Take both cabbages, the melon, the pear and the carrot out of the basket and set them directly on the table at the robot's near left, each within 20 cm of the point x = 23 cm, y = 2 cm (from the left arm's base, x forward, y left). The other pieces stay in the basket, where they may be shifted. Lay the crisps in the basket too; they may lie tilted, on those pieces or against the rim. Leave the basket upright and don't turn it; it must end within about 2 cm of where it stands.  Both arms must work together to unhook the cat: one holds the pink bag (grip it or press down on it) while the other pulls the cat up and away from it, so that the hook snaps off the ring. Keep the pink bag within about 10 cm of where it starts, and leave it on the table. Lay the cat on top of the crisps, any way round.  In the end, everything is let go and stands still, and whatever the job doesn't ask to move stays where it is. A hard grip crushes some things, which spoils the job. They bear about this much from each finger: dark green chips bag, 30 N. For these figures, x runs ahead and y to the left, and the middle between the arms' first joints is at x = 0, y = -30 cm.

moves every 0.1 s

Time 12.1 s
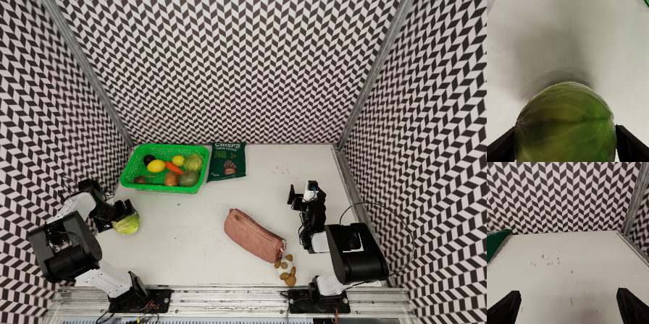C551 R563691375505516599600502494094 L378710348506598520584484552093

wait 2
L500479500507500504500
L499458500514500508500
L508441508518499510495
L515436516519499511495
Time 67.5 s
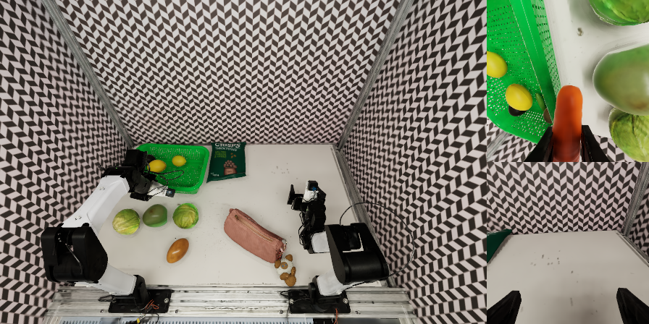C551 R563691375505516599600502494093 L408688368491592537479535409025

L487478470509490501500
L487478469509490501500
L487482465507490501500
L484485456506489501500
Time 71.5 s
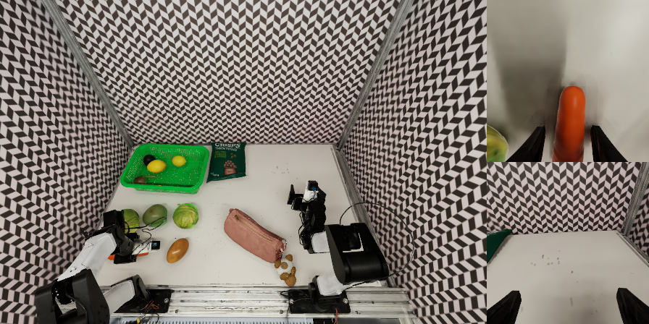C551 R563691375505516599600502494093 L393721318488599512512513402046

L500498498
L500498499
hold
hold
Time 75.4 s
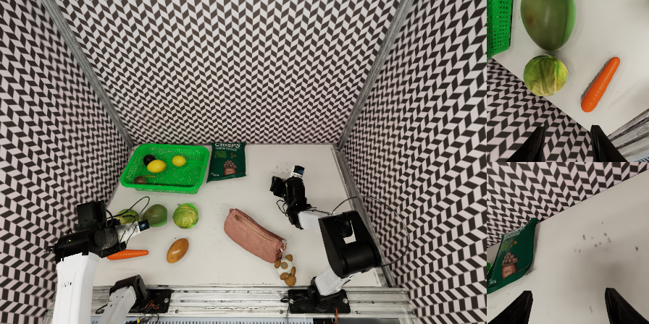C551 R541697388485544589588546492070 L394683321477589540538546419046

R464520511481497523500 L504492505507471487500
R463522509480497523500 L504491506507471487500
R461522509480496523500 L504491506508470487500
R461520509480496523500 L504490506508470487500
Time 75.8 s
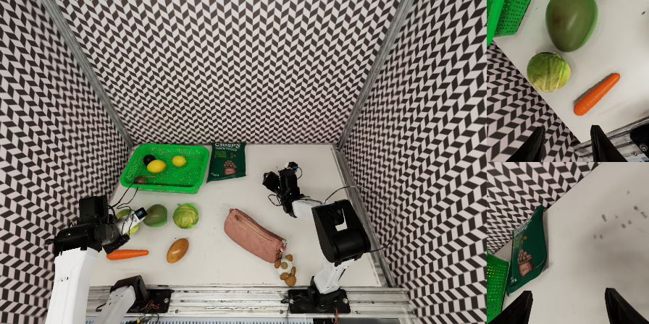C551 R531701393473552581577562486070 L395680323478589539562544435046

R461518510481496523500 L504491506508470488500
R461518509481496523500 L503494504506478491500
R460517509481496523500 L502497503504485494500
R462517507481496522500 L500499501503491497500
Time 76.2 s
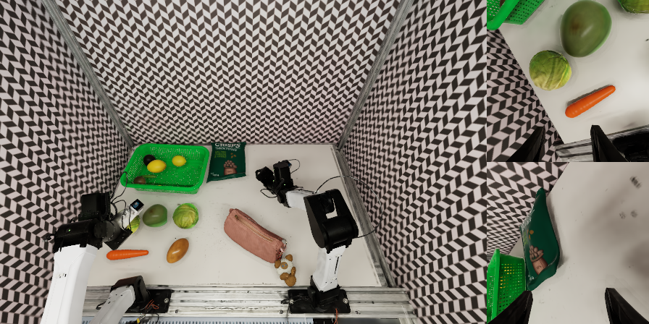C551 R521705398459556572562575477070 L396679324478590539576541449046

R466515506483496519500 L500498501502494498500
R471513503485497517500 L500498502502496499500
R479510500489498512500 L500498502502497499500
R481509499490498510500 L500498502
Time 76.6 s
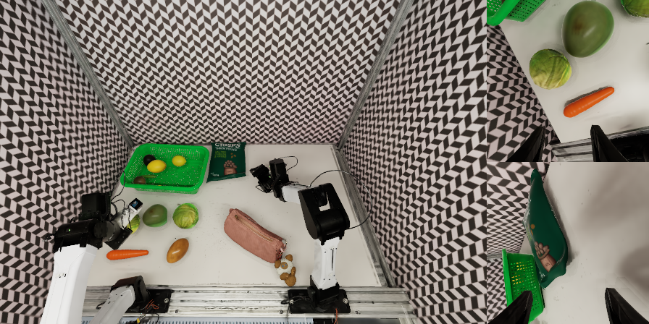C551 R514707401449557565550581469070 L396678324478590538578540452046

R483508500491497508500 L500499502
R483508502492497507500 L500499502
R484509502493497507500
R485510500493498506500
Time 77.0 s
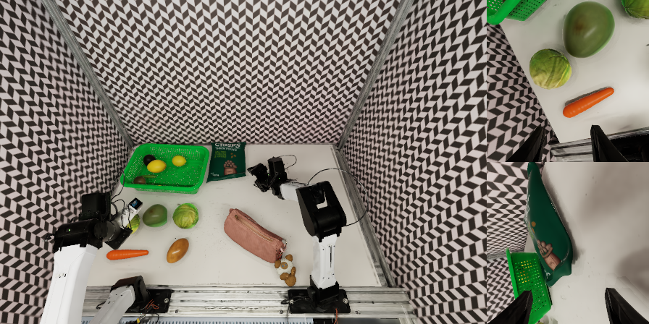C551 R511708402444556561545582466070 L397678324478589539579540453046

R485510500493498506500
R485508501493498506500
R487506501494498505500
R490506499495498503500
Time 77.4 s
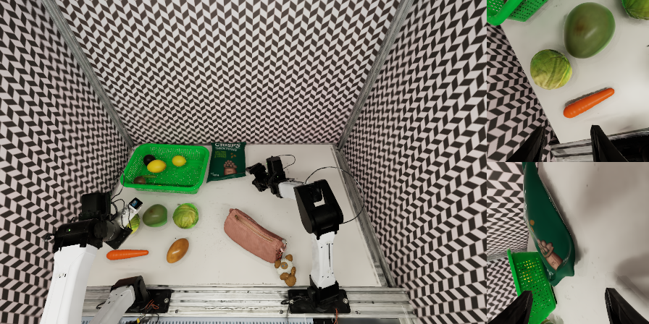C551 R508709403441555559541583463070 L396678324477589539579540454046

R493506497496498502500
R494507497497498501500
R494507497497498501500
R494507498497498500500
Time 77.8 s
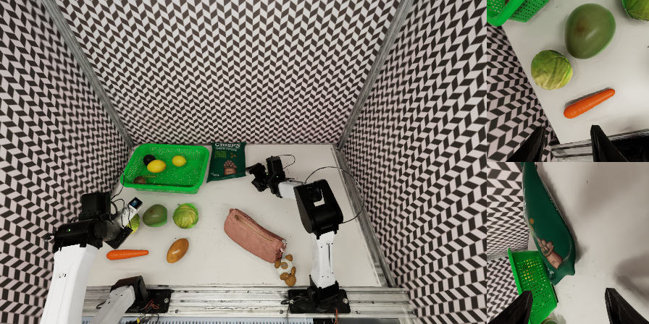C551 R508709403440555558540583462070 L396678325477589539579540454046

R495506498
R496504499
R498502499
hold
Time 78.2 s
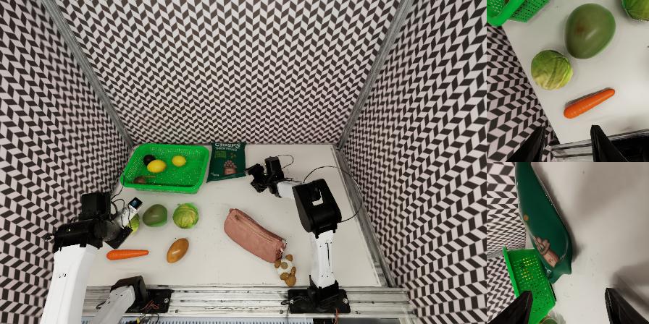C551 R506710402440556556541583461070 L396678325477589539579540454046

hold
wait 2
R490505508502500502500
R480511516503501503500
R472511523505501505500
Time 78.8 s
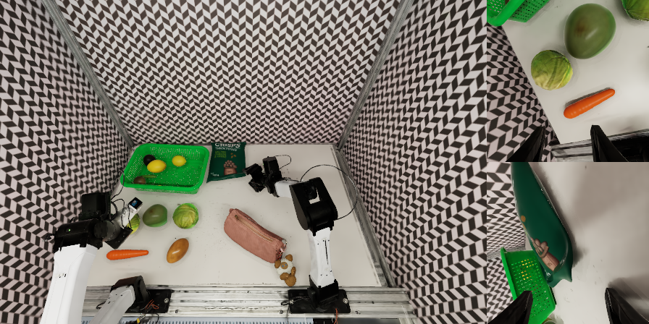C551 R503713405438555556540583461070 L396678325477589539579540454046

R471507525506501506500
R500500500500500500500
R500500500500500500500
R506502490
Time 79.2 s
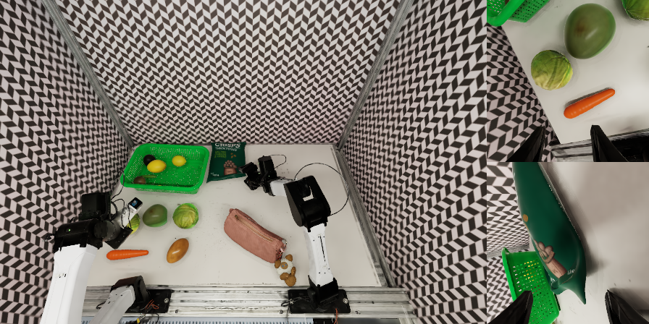C551 R499713408436552556538585464070 L396678325477589539579541454046

R505502492
R506502492
R500500499500502499495
R495498506502503501495
R489498511503503502491
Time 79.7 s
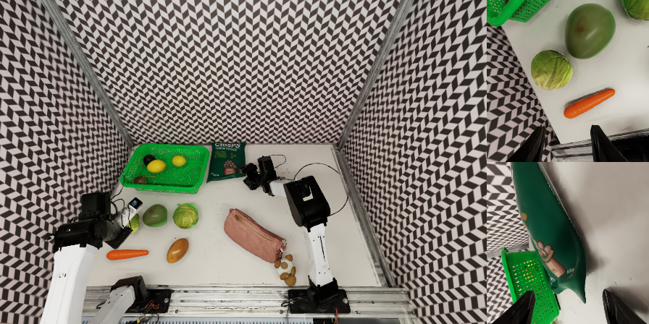C551 R497714408435552556537585463064 L396678325477589539579541454046

R486497516504503503491
R487497517505503503491
R493497514505503502491
R496496513504503502491
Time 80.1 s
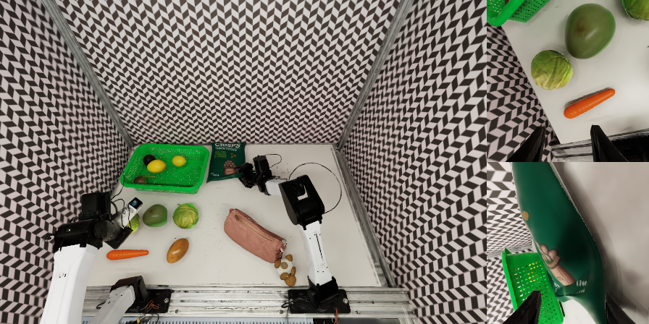C551 R493714411434549557535587465051 L396678325477589539579541454046

R497495512504503502491
R496495513504503502491
R495496512505502501491
R494496511505502501491
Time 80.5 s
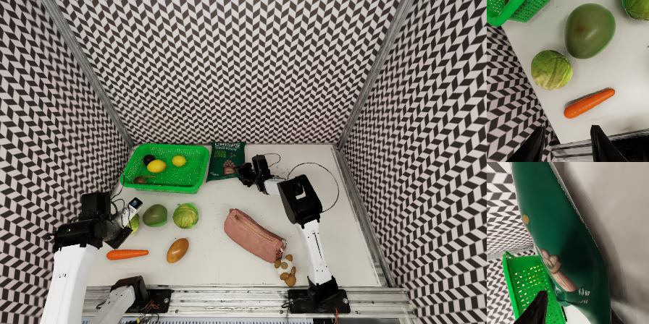C551 R491715413434548557534587465039 L396678325477589539579541454046

R494494512505502502491
R496492510505502502491
R498491509505503501491
R500490508505503501491
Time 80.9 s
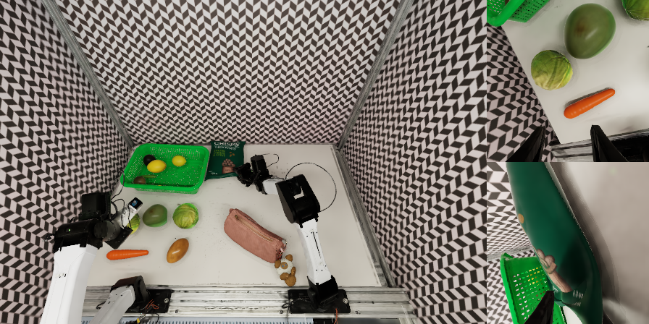C551 R490716414434548557533588465026 L396678325477589539579541454046

R500490508505502501491
R500490507505502501491
R500490508505502501491
R500492506504502501491
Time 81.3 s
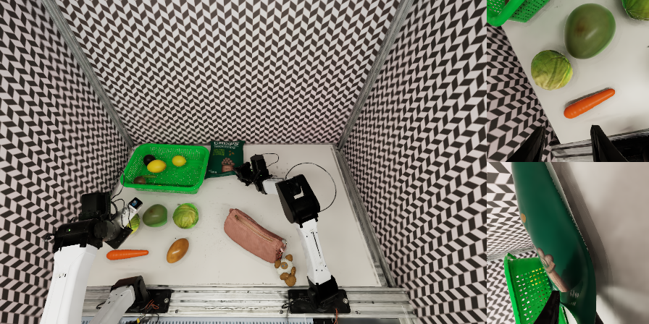C551 R490715415434546559532589467016 L396678325477589539579541454046

R500494504503502500492
R501497503502501500493
R501498502501500500494
R501499501501500500495
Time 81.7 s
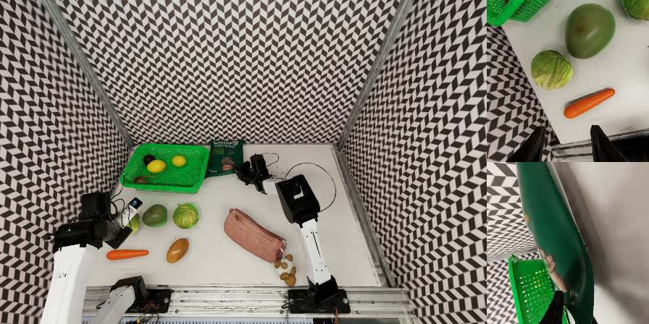C551 R490714416434545561532589468010 L396678325477589539579541454046

R501499500500500500495
R501500500500500500495
R501500500500500500495
R501500500500500500506
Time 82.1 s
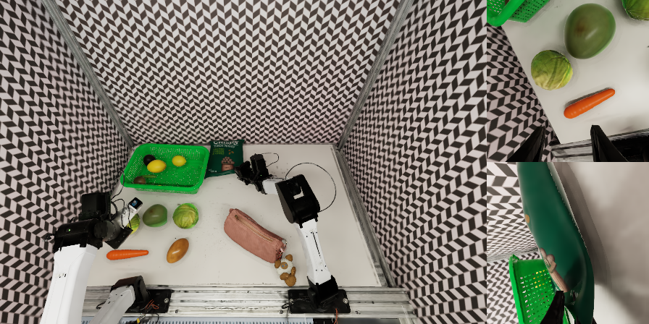C551 R490713416434545561532589469009 L396678325477589539579541454046

hold
hold
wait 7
R510491494501500501500
R519481489502500502500
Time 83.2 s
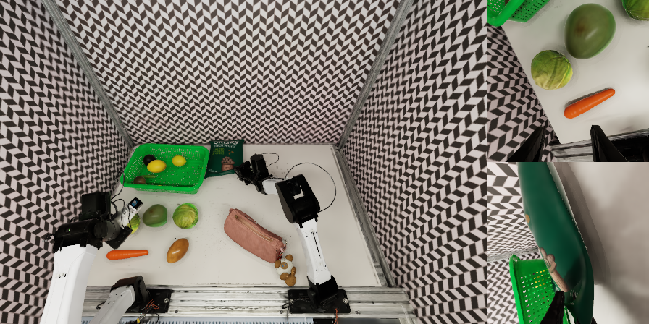C551 R490714415434544561531590469009 L396678325477589539579541454046

R526469483503499503500
R532455481503500504500
R523436482505500505500
R511420482507499506500
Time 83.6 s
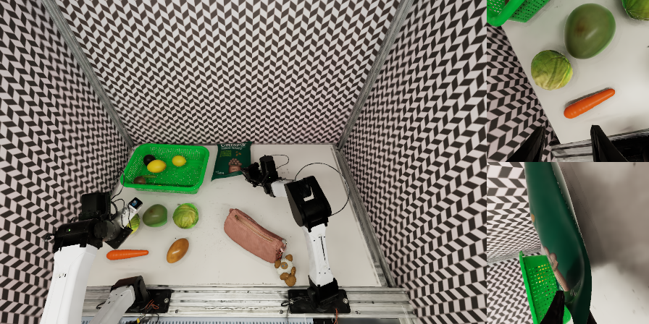C551 R500707410436544562529590467009 L396678325477589539579541454046

R500430487508497505500
R494424485508497506500
R492423481507497506500
R486420475505498506500
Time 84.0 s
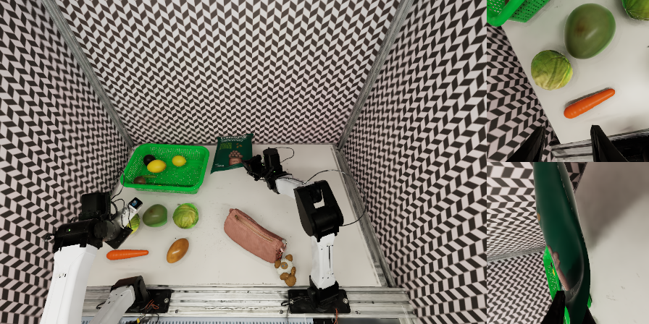C551 R500690408434539565526592471008 L396678325477589539579541454046

R486433478505497505500
R481430478506498505500
R487450486505499504500
R493461491504500503500
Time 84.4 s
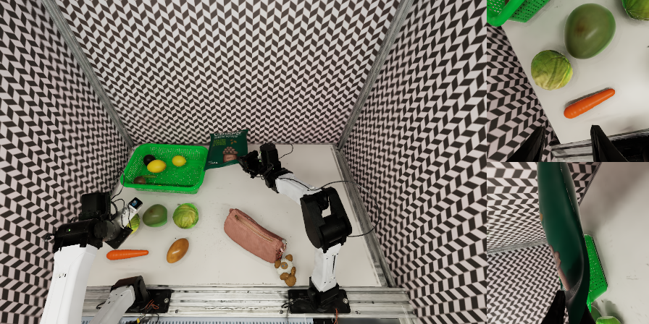C551 R495678402431537563525593472008 L396678325477589539579541454046

R497466496505501503500
R499467499506501503500
R499465499507501503500
R498463499508500504500
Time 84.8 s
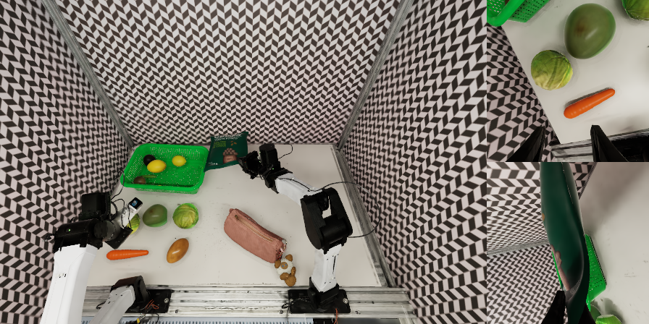C551 R496678401433538563525592471008 L396678325477589539579541454046

R497465499508500504500
R497471500507499503500
R497484500504499502500
R498497501
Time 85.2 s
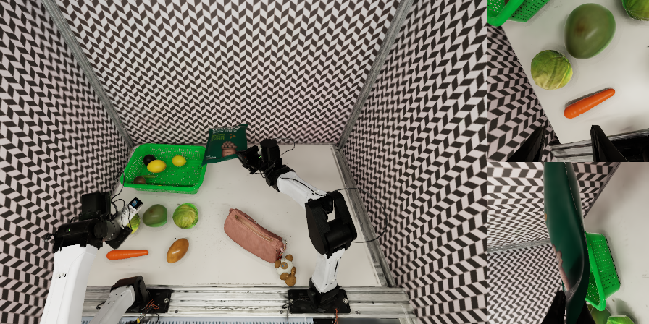C551 R495668401431532565522595477008 L396678325477589539579540454046

R499505500
R500507500
R500507500
R500507500
R500507500
R500507500
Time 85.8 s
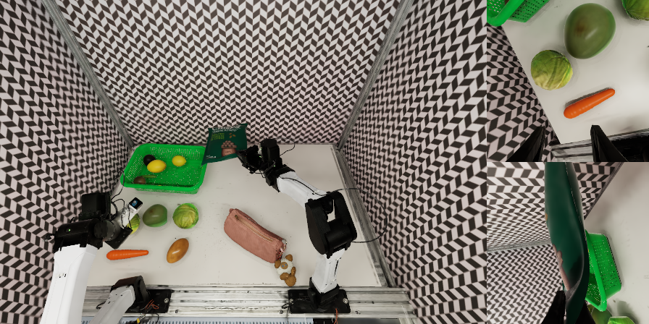C551 R495668401431531566522595478008 L396678325477589539579540454046

R500507500
R500507500
R500507500
R500507500
R500507500
R500507500
R500507500
R500506500
R500505500
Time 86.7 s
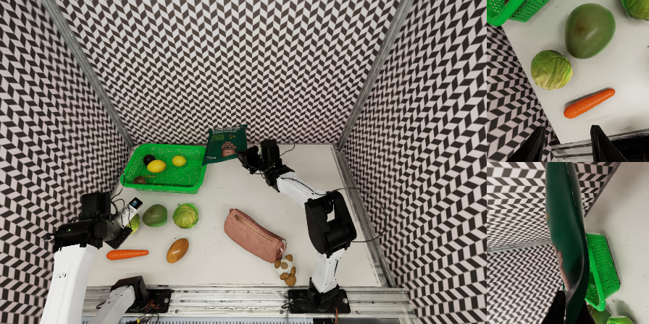C551 R495669401431532565522595477008 L396678325477589539579540454046

R500503500
hold
hold
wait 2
R486498496501502501500
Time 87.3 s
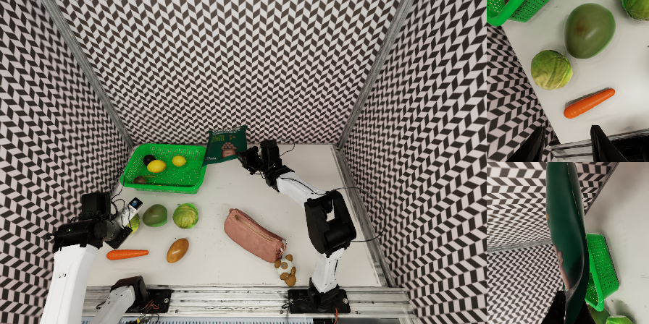C551 R495670401432532565522595477007 L396678325477589539579540454046

R472497492501503502500
R460496488501504503500
R456495487501505503500
R460493490502507504500
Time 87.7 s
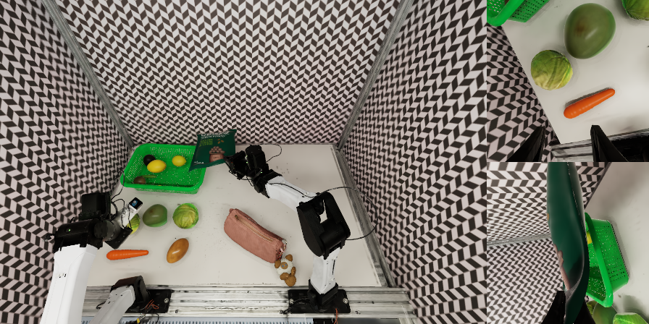C551 R481670395430532565521595476007 L396678325477589539579540454046

R465491495503510504500
R467487498503511504500
R465484499504511505500
R464480499504510505500
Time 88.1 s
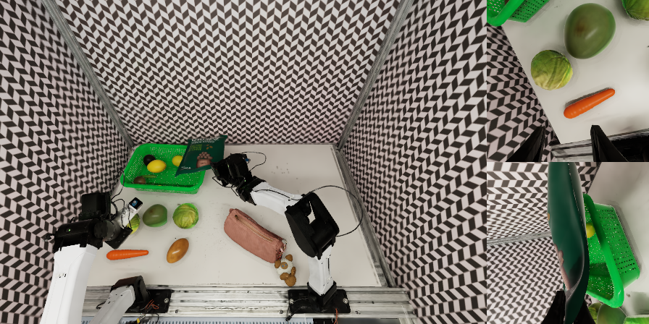C551 R467673390434532568519595475007 L396678325477589539579540454046

R463479499504510505500
R463481499504511505500
R464484498503511504500
R464488497502511504500
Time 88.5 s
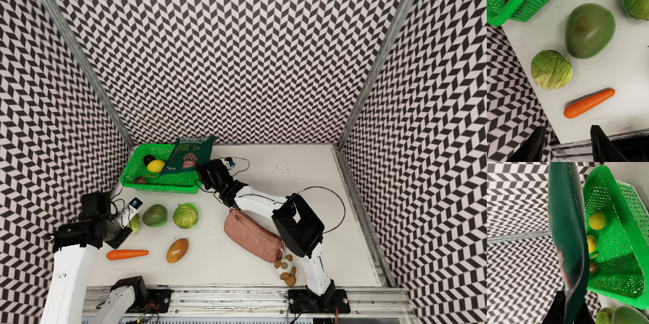C551 R453671387436528572515596476007 L396678325477589539579540454046

R465490497502511503500
R466491496501511502500
R466494496500510502500
R466496495500510501500
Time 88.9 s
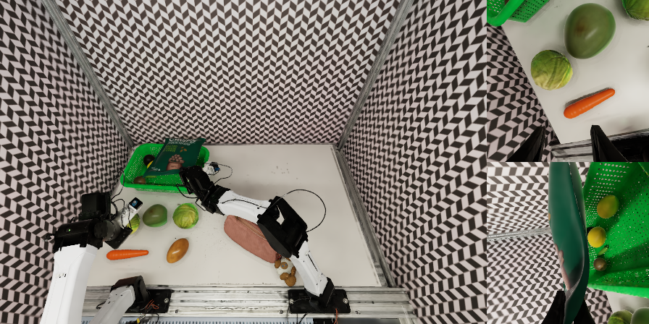C551 R438671383439525575511597477007 L396678325477589539579540454046

R468498495499510501500
R471509497498510499500
R474518498497510498500
R484518501497509497500
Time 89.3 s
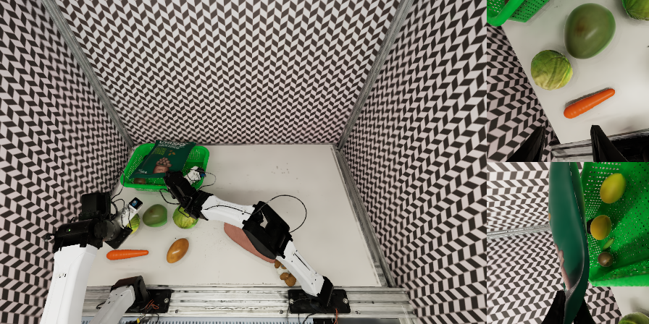C551 R426674380443524578508597476007 L396678325477589539579540454046

R494527504495507495500
R502528507495506495500
R504521509496505496500
R503519509496505496500
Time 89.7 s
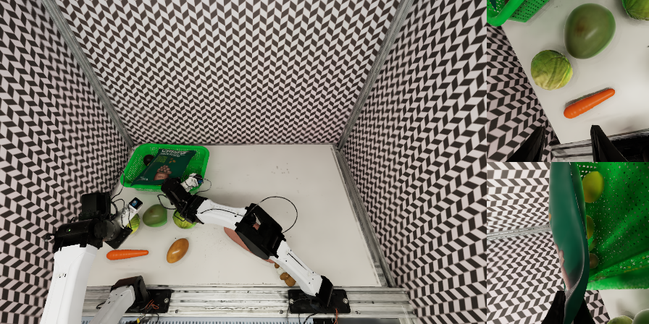C551 R424684379445531578512595471007 L396678325477589539579540454046

R503515509496504496500
R504512509496504497500
R505509508496504497500
R505508508496504497500
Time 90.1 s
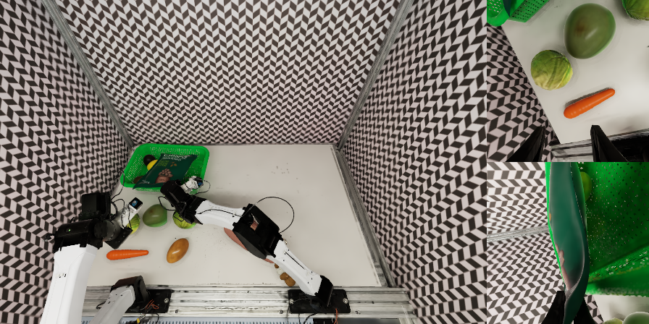C551 R423689380447535577514593467007 L396678325477589539579540454046

R504507508497503497500
R504507508497503496500
R505508508497503496500
R504509508496503496500
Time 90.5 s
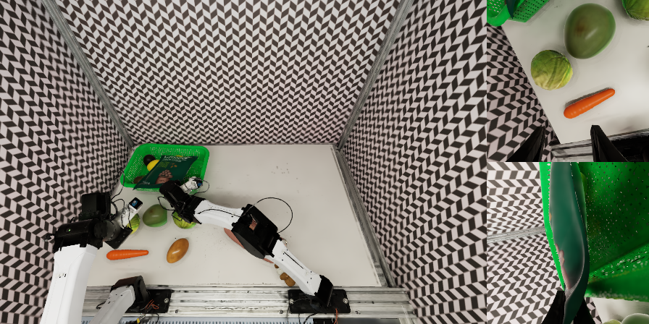C551 R422690380447537577514593465007 L396678325477589539579540454046

R505512507496502496500
R505511506496502495500
R506511505496502495500
R506511505497502495500
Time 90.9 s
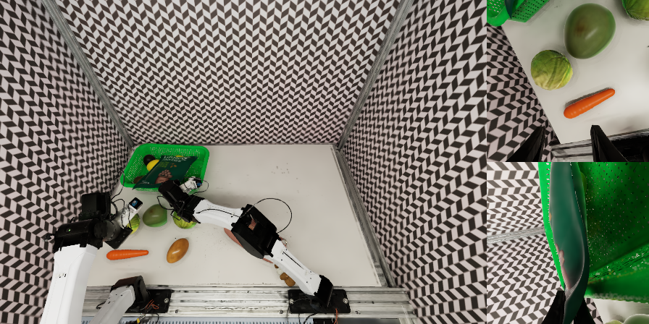C551 R422690380448537577514592465007 L396678325477589539579540454046

R507511504497502495500
R507511504497502495500
R507511504497502495500
R507511504497502495500
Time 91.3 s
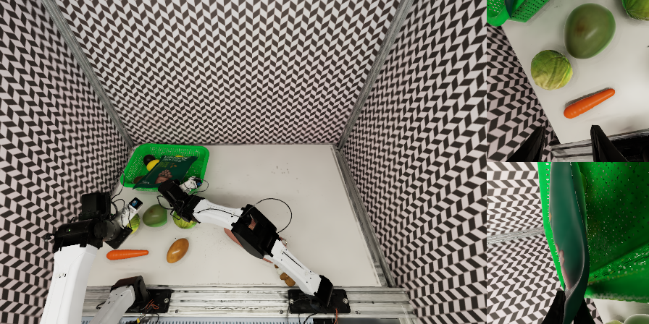C551 R422690380448538576514592464007 L396678325477589539579540454046

R507511504497501496500
R506511503498501496500
R504510501498501497500
R503509500499501497500
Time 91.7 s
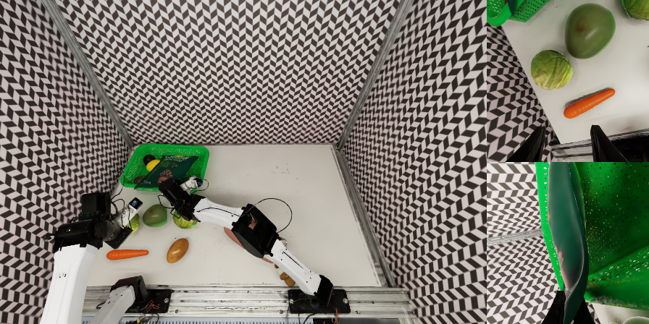C551 R423691381449540576516592463007 L396678325477589539579540454046

R503508500
R502506501
R502505500
R502504500
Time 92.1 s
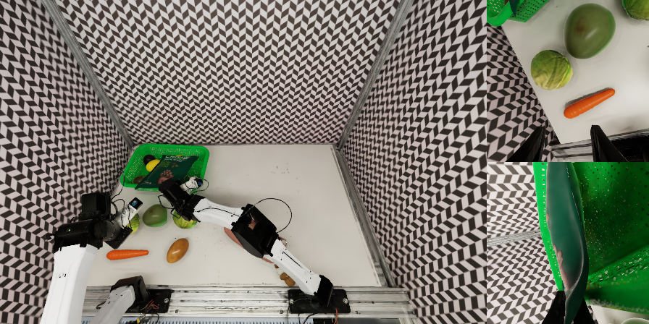C551 R423692381450540577516591463007 L396678325477589539579540454046

R501504500
R501504500
R501500501499500499530
R500495503499500500530
